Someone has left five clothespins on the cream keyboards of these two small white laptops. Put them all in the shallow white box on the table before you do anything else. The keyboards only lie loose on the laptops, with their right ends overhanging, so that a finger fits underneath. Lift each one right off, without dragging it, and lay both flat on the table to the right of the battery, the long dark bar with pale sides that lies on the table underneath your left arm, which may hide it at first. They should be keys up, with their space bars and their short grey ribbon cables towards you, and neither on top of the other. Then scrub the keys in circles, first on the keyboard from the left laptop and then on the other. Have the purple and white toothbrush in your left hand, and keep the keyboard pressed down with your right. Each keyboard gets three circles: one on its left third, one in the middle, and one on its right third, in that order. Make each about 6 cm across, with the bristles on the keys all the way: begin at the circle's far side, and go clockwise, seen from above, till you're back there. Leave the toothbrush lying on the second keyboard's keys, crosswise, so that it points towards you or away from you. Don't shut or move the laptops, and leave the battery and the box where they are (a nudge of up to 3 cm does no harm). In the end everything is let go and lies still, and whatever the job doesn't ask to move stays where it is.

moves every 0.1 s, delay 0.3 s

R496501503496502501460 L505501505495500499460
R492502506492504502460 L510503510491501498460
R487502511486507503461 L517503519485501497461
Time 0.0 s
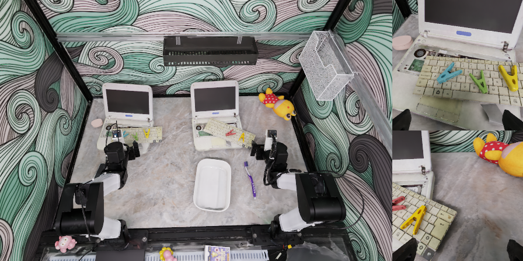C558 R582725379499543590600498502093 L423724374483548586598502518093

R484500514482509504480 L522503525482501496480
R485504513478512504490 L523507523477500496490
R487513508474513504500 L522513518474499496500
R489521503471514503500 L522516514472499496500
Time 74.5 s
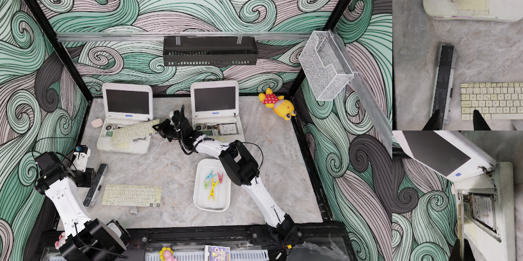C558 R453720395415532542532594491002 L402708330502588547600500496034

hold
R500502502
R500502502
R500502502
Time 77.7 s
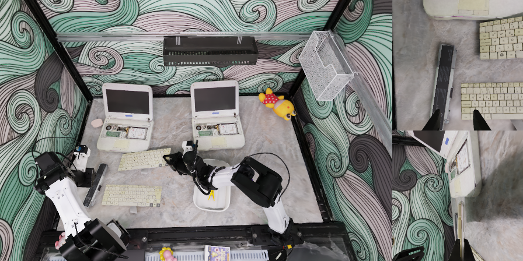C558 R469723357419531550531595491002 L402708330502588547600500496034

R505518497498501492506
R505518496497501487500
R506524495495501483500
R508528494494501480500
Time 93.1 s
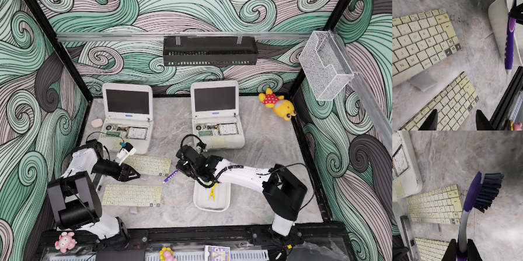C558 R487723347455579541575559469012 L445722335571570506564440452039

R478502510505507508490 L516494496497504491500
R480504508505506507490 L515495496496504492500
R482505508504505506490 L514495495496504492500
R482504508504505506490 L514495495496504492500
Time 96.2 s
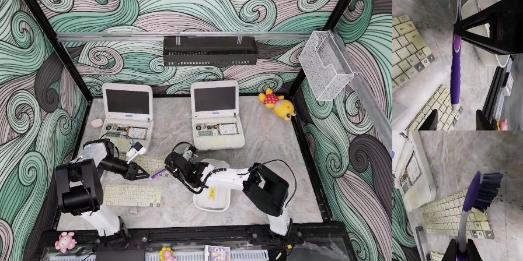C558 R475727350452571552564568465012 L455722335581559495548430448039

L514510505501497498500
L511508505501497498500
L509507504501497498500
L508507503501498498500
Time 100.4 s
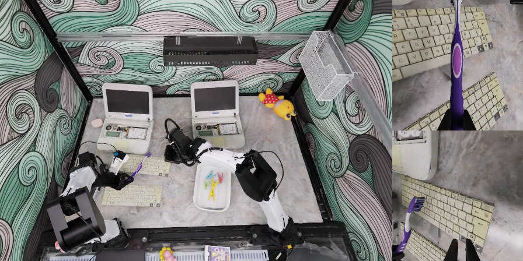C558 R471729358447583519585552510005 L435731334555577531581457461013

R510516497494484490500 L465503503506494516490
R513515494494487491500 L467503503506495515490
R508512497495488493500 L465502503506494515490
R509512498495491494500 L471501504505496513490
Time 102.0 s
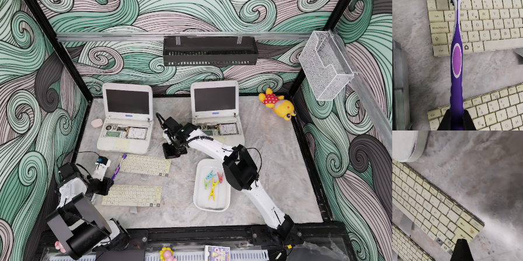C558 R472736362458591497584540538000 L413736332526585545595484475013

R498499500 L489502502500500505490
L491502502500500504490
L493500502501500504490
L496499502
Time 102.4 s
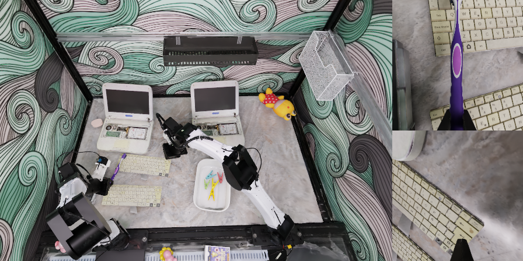C558 R472737362458591496584540537000 L413737332525586544596485475013

L497499502
hold
hold
hold
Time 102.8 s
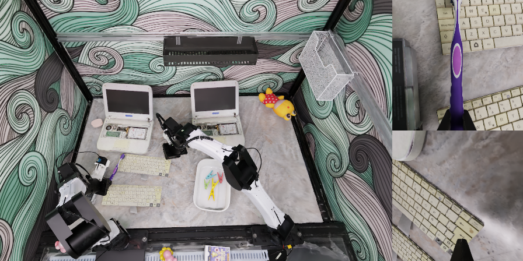C558 R472737362458591496584540537000 L411737333522587545596488475013

hold
hold
hold
hold
R500501501500500500509 L501498502500501500509
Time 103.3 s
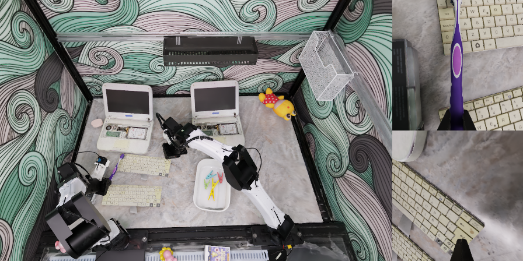C558 R472736362458591496584540538000 L410737333522587545596489475013

R500502502 L501497504
R500505502 L501497504500502501500
R499508502 L501498504
R499511501 L500498504
R500514500 L501499504
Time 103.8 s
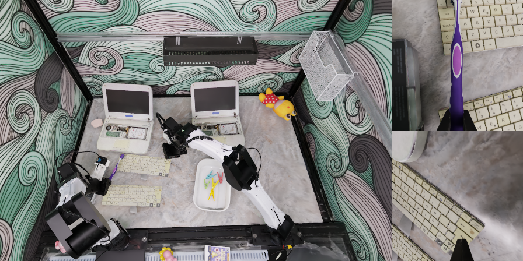C558 R472736362458591497583540538000 L410737333522587545596489475013

R501519499 L501499504499502501500
R502524498 L501500504
R503523497 L501500504
R503518498 L501500504499503501500
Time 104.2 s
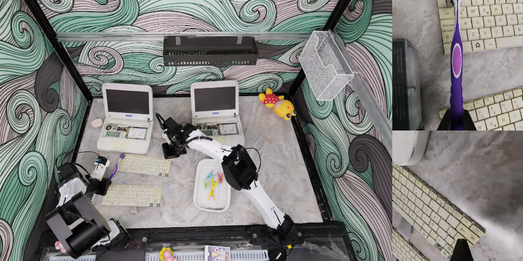C558 R471738363457590498583541538000 L410737333521587545596489475013

R506517496497500496500 L500500504
R509519494497500494500 L500500505
R511521493496500493500 L502503507498504500500
R513521493496500493500 L505506508496506500500
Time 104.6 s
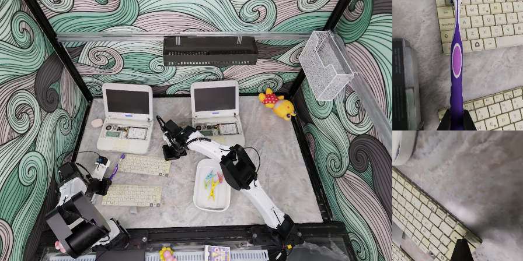C558 R471742363457590497583541538000 L411738333522587544596489474013

R513518494496500493500 L509506506497509502500
R512518493496500494500 L512504502498511504500
R512518493496500494500 L510501497500512506500
R512518493496500494500 L507501493501513508500
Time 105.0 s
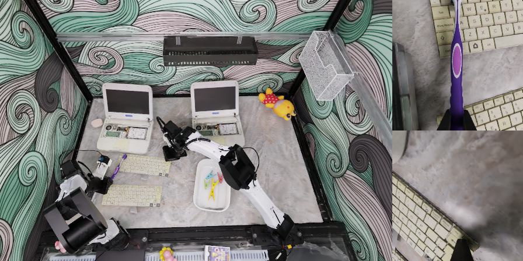C558 R471744362458591497583540538000 L412739334524588540595488471013

R512518493496500493500 L504501487502512510500
R512518493496500493500 L503502482503512510500
R511518493497500494500 L501502479503511510500
R510517493497500494500 L498502478503510511500
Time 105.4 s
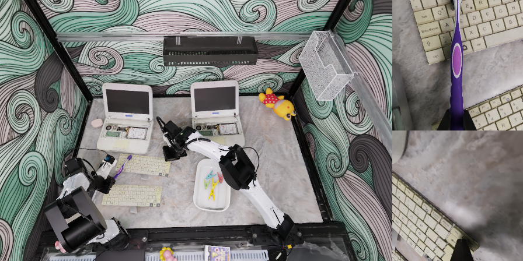C558 R471744362458591497583540538000 L414740334523589538592493460013

R510517494497500495500 L494503477503506510500
R510516494497500495500 L492503476502503510500
R510516494497500495500 L490503478501499507500
R510516494497500495500 L488503481501496506500
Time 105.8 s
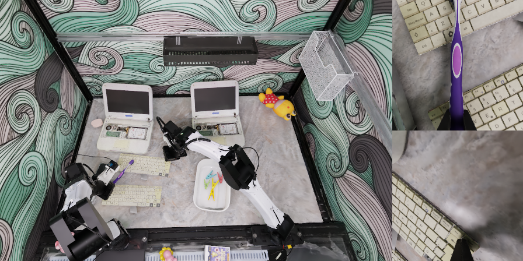C558 R471744362458591496583540538000 L414739329517590540587505451013

R510516494497500495500 L487503486499493502500
R510516494497501495500 L488503489498491499500
R510516494497501495500 L490503496497490496500
R510516494497501495500 L492503501496489494500
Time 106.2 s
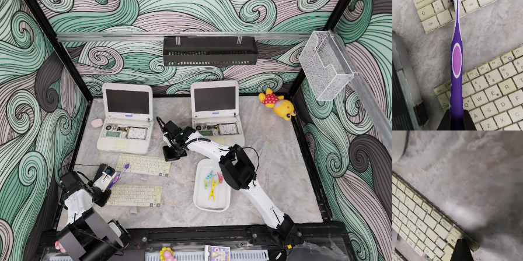C558 R471744362458591496583540538000 L409739324509590543588514454013

R510516494497501495500 L493501509496489492500
R510516494497501495500 L493498514496489492500
R510516494497501495500 L496498518496490491500
R510516494497501495500 L500498521496491491500
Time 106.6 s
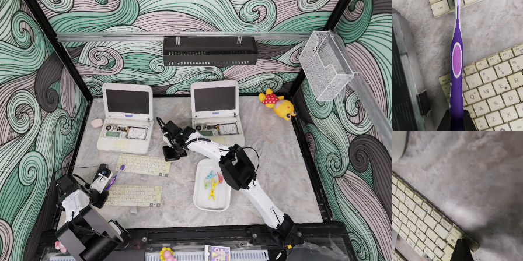C558 R471744362458591496583540538000 L407740323509591542591510460013

R510516494497501495500 L506499522496493491500
R510516494497501495500 L509499521496494492500
R510516494497501494500 L512500519496497494500
R510516494497501495500 L513500517497499495500
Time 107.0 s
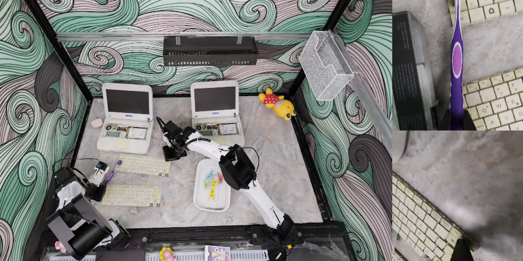C558 R471744362458591496583540538000 L405740328512591539595501467013

R510516494497501494500 L515500512497502497500
R510516494497501494500 L515501508498505499500
R510516494497501495500 L515501503498506501500
R510516494497501495500 L515501499499507502500
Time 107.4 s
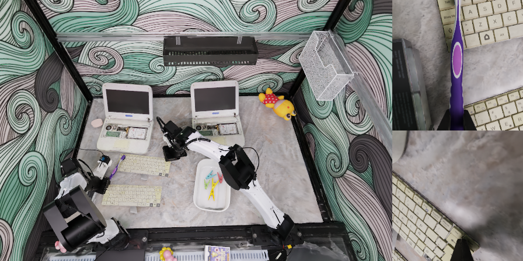C558 R471744362458591496583540538000 L409740334517592536594495467013

R510516494497501494500 L510495496502504503500
R510516494497501494500 L505489494505501504500
R510516494497501494500 L501489498504507505500
R510516494497501494500 L500492504501514505500
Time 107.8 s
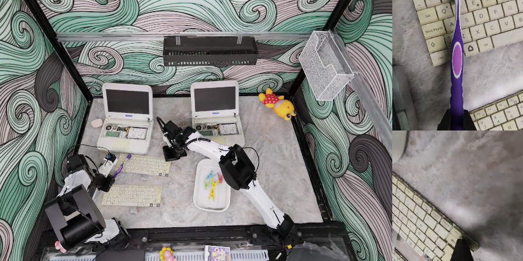C558 R471744362458591496583540538000 L413740336519592535592496461013

R510516494497501495500 L499497507498520505500
R510516494497501495500 L497497511497523505500
R510516494497501494500 L500498507498518503500
R508513495497501495500 L502500504497518502500
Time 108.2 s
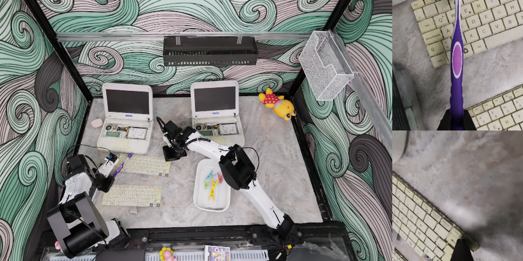C558 R471744362458591496583540538000 L413737336517591538589502454013

R507510495498501496500 L503501501497517502500
R506507496498500497500 L502500503497518502500
R506507496498500497500 L502499505498518502500
R506508496498500497500 L502500505498518501500
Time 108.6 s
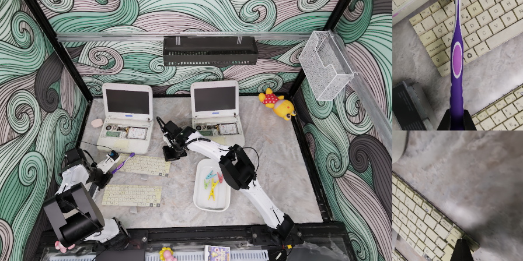C558 R471744362458591496583540538000 L411736340519592534579506439013

R506508496498500497500 L503501504497518501500
R506508496498501497500 L504501501497514500500
R506508496498501497500 L506501499498509499500
R506508496498501497500 L506501496497505499500
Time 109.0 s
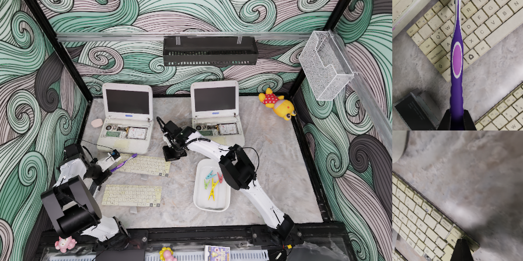C558 R471744362458591496583540538000 L409735343522593531568508427013

R506508496498501497500 L506501496497503498500
R506508496498501497500 L506501496497502498500
R506508496498501497500 L506501497497502498500
R506508496498501497500 L505501498
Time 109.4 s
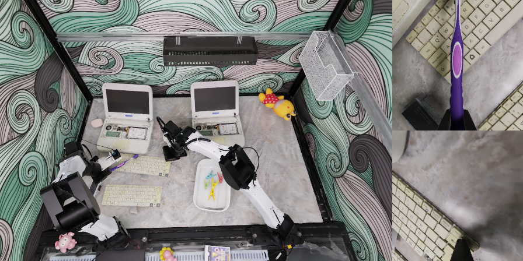C558 R471744362458591496583540538000 L409735344523593529562509422013

R506508496498501497500 L503501499
R506508496498501497500
R506508496498501497500
R506508496498501497500
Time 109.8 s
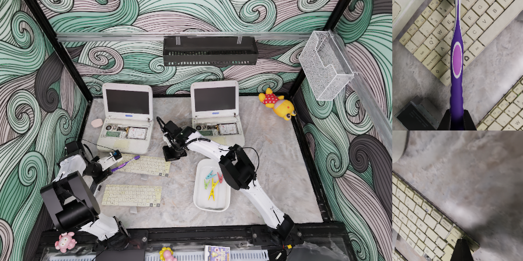C558 R471744362458591496583540538000 L410736343524593526560507421013

R506508496498501497500
R506508496498501497500
R506508496498501497500
R508512495497501496500 L503505500499500498500
R510516494497501494500 L506511499497501495500
R510516494497501494500 L509514503496502495500
R510516494497501494500 L511514507496504496500
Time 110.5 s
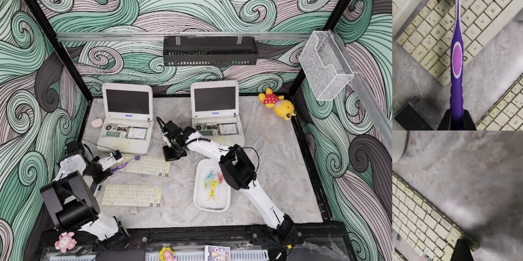C558 R471744362458591496583540538000 L410736343525593526560506420013

R510516494497501494500 L515508508498506498500
R510516494497501494500 L517503505499507499500
R510516494497501494500 L520502497499507499500
R510516494497501494500 L519501492499505500500
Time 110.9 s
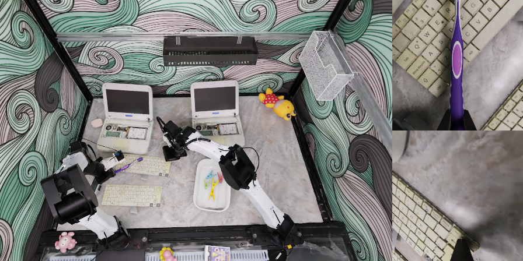C558 R471744362458591496583540538000 L412740344529594520558500419013

R510516494497501494500 L514502484498502500500
R510516494497501494500 L512502477
R510516494497501494500 L506500472498498501500
R510516494497501494500 L502499470499496501500
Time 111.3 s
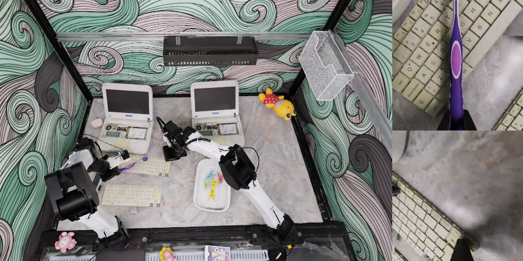C558 R471744362458591496583540538000 L418741345530594517552499414013

R510516494497501494500 L498500469499494502500
R510516494497501494500 L494501467499492502500
R510516494497501494500 L490501468499490502500
R510516494497501494500 L488501470499489502500
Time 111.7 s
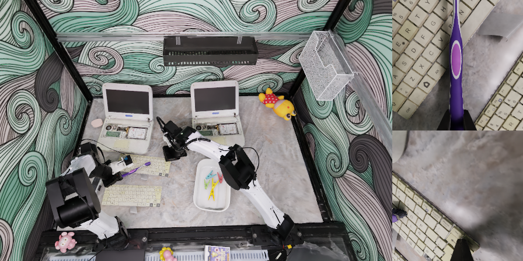C558 R471744362458591496583540538000 L421741338531594516552497414013

R510516494497501494500 L486501476499489502500
R510516494497501494500 L485502481499489502500
R510516494497501494500 L484502490498492502500
R510516494497501494500 L484502496498493501500
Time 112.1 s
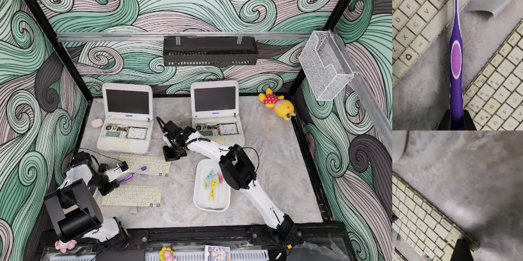C558 R471744362458591496583540538000 L418741331528594519560498420013

R510516494497501494500 L485501504498496501500
R510516494497501494500 L485501512498498501500
R510516494497501494500 L487500518499501502500
R510516494497501494500 L489501521499503502500
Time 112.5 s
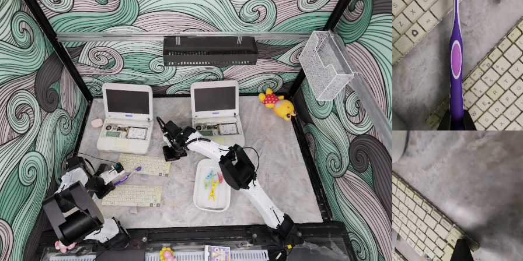C558 R471744362458591496583540538000 L414741329526594520566498425013

R510516494497501494500 L494501523499505503500
R510516494497501494500 L499501524499507503500
R510516494497501494500 L505501523500508503500
R510516494497501494500 L507502521500508503500
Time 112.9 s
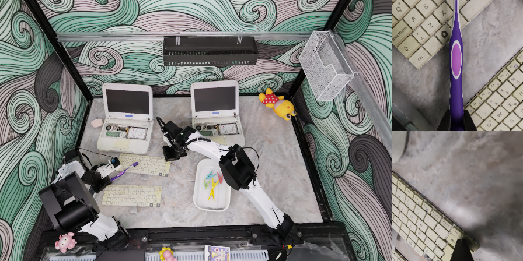C558 R471744362458591496583540538000 L409741336526595520565498424013

R510516494497501494500 L511502515499508503500
R510516494497501494500 L513502511499508503500
R510516494497501494500 L514501504499507502500
R510516494497501494500 L515502500499507502500
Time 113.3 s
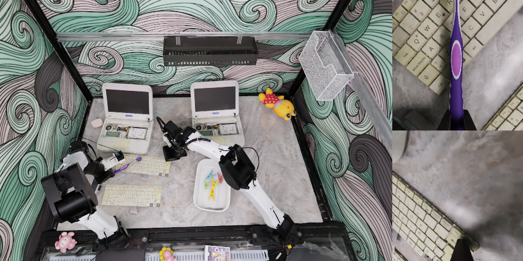C558 R471744362458591496583540538000 L412741344526595518557500418013

R510516494497501494500 L508493496502503503500
R510516494497501494500 L503483494506501505500
R510516494497501494500 L499484493506499504500
R508513495497501495500 L505487497503502503500
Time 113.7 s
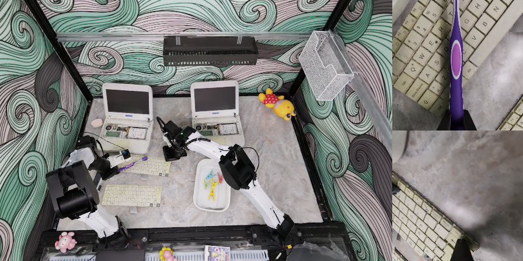C558 R471744362458591496583540538000 L417741347527595516550500413013

R507510495498501496500 L510495499499504500500
R506508496498501497500 L514499499497505499500
R506508496498501497500 L510499500497504500500
R506508496498501497500 L508499501498503499500
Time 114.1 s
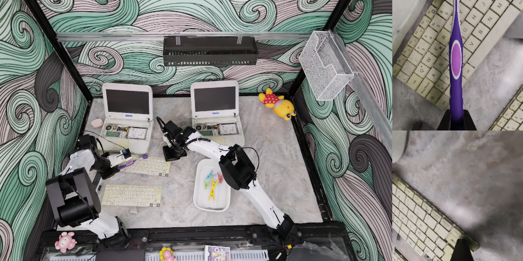C558 R471744362458591496583540538000 L418736347524595520548506413013

R506508496498501497500 L507500500498503499500
R506508496498501497500 L508500500498503499500
R506508496498501497500 L509499501497503499500
R506508496498501497500 L509499501498503499500
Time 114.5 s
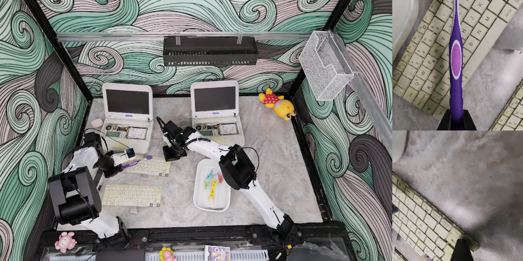C558 R471744362458591496583540538000 L422736348526595517544504410013

R506508496498501497500 L509499501498503499500
R506508496498501497500 L506500499
R506508496498501497500 L504500499
R506508496498501497500
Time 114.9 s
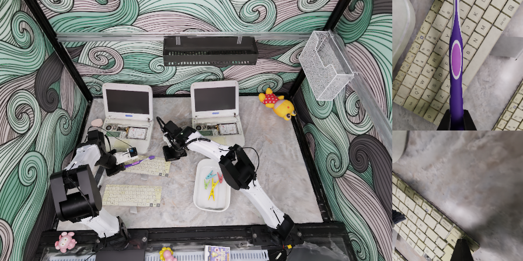C558 R471744362458591496583540538000 L424735349527595515540503408013

R506508496498501497500
R506508496498501497500
R506508496498501497500
R506508496498501497500
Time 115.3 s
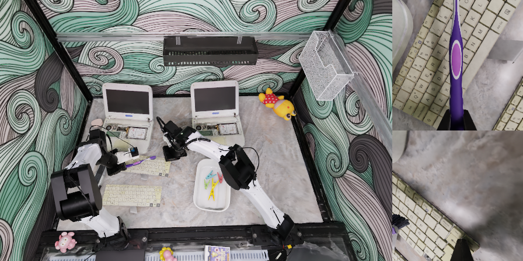C558 R471744362458591496583540538000 L425735349527595513539502408013

R506508496498501497500
R506508496498501497500
R506508496498501497500
R506508496498501497500
R506508496498501497500
R506508496498501497500
R508512495497501496500 L501506500497500501500
R510516494497501494500 L503512500494501503500
R510516494497501494500 L507516501492501503500
R510516494497501494500 L508516502492499503500
R510516494497501494500 L509510501495501503500
R510516494497501494500 L511505501497503503500
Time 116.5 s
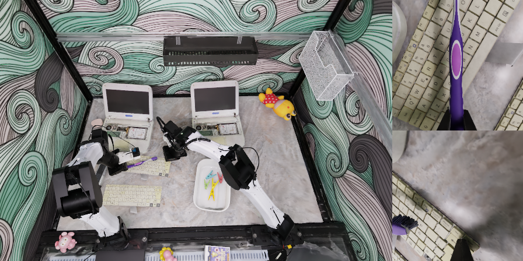C558 R471744362458591496583540538000 L427738349528595509537498407013

R510516494497501494500 L512502500499507504500
R510516494497501494500 L511502500501511504500
R510516494497501494500 L504502498502514505500
R510516494497501494500 L499502498503516505500
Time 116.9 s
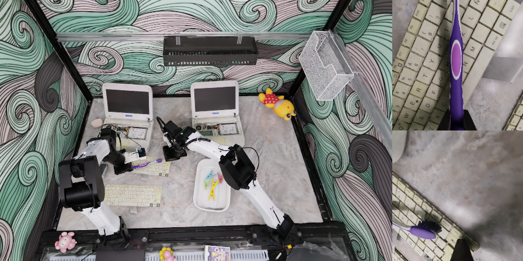C558 R471744362458591496583540538000 L432741350528596504533494406013

R510516494497501494500 L494502498504519505500
R510516494497501494500 L491502498505520505500
R510516494497501494500 L487502498505520505500
R510516494497501494500 L484502498505519505500
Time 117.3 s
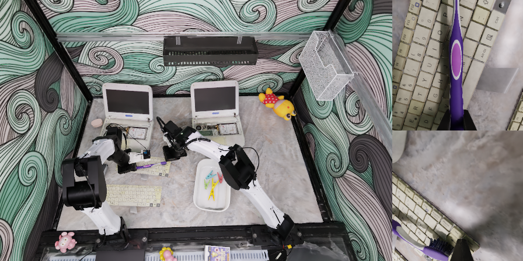C558 R471744362458591496583540538000 L435741350527596502521496402013

R510516494497501494500 L480502498505516505500
R510516494497501494500 L475502498504513504500
R510516494497501494500 L472502497503507504500
R510516494497501494500 L471502497502503504500
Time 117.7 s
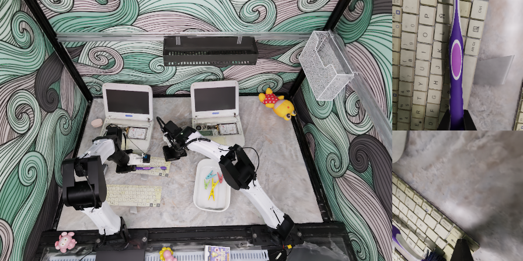C558 R471744362458591496583540538000 L434741350526597502503501400013

R510516494497501494500 L471502496500497504500
R510516494497501494500 L471502496499492504500
R510516494497501494500 L474502495498487504500
R510516494497501494500 L478502495496483503500
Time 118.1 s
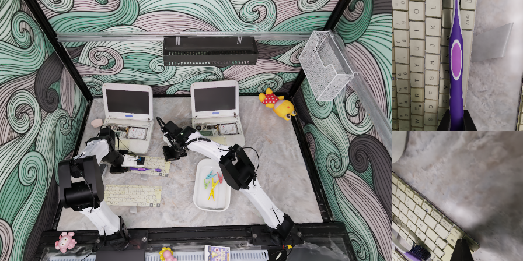C558 R471744362458591496583540538000 L428741350525597504497504400013

R510516494497501494500 L485502496495481503500
R510516494497501494500 L490502497494479503500
R510516494497501494500 L496502498494478503500
R510516494497501494500 L500501498494478502500
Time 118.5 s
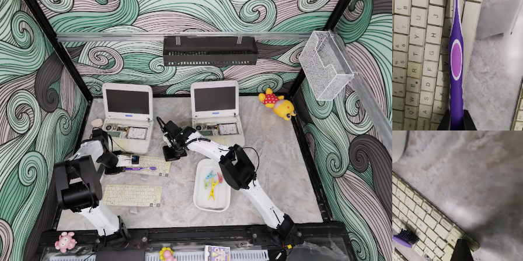C558 R471744362458591496583540538000 L422741349524597505508503400013

R510516494497501494500 L505501499494480502500
R510516494497501494500 L511502500494483502500
R510516494497501494500 L515502500494487503500
R510516494497501494500 L517502500495490503500
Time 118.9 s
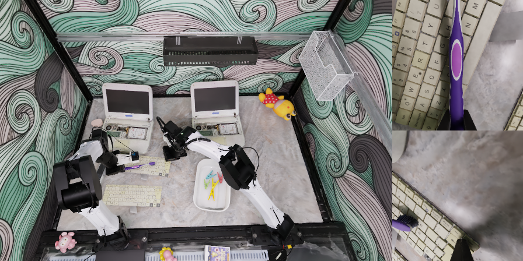C558 R471744362458591496583540538000 L422741349523597505527498404013

R510516494497501494500 L516502499496494503500
R510516494497501494500 L515501499497497503500
R510516494497501494500 L507501498498498503500
R509513494497501495500 L500496496500498504500
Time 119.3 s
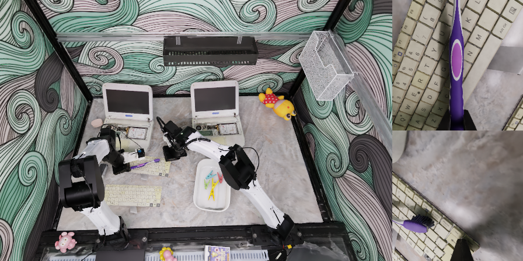C558 R471744362458591496583540538000 L429741350523597503536494407013

R508511495498501496500 L494492495502497504500
R507510495498501496500 L493489494504497504500
R506509496498501497500 L493487493505498504500
R506508496498501497500 L494488491504498503500
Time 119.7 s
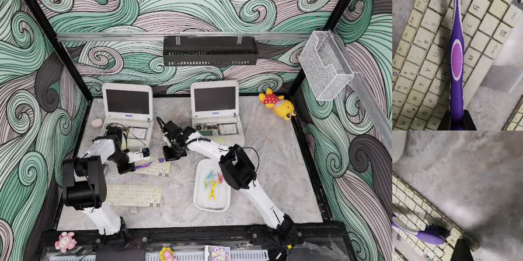C558 R471744362458591496583540538000 L433741350523597502536493407013

R506508496498501497500 L491492492502498503500
R506508496498501497500 L488495493501498503500
R506508496498501497500 L487496493500499503500
R506508496498501497500 L488496493501499503500
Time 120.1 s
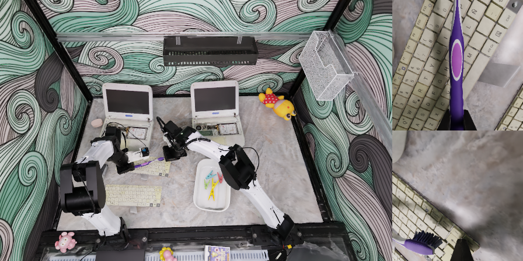C558 R471744362458591496583540538000 L433738349522597506536498407013

R506508496498501497500 L490496494501499503500
R506508496498501497500 L492496495501500503500
R506508496498501497500 L492496495501500503500
R506508496498501497500 L492496496501500503500
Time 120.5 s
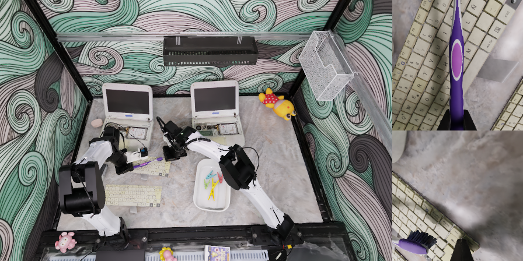C558 R471744362458591496583540538000 L432737349522597505537497407013

R506508496498501497500 L492496496502499503500
R506508496498501497500 L493497496501499503500
R506508496498501497500 L495499496
R506508496498501497500 L498502498
